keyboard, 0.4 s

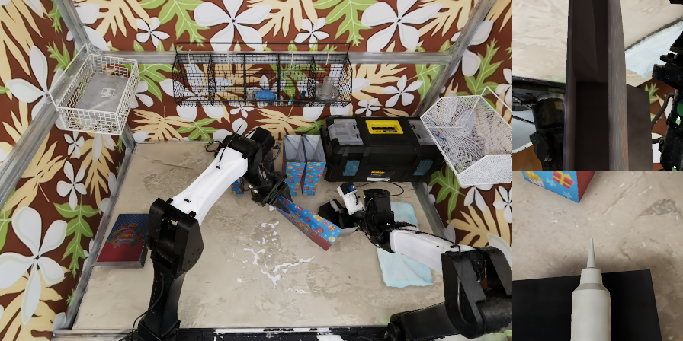R 279 812 472, -29 71 65, 92 0 40, 17. L 90 669 408, 66 69 -30, 61 -27 74, 21. Camera 878, 0 78 62, 100 0 0

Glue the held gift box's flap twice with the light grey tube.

R> x4 L> f1 x4
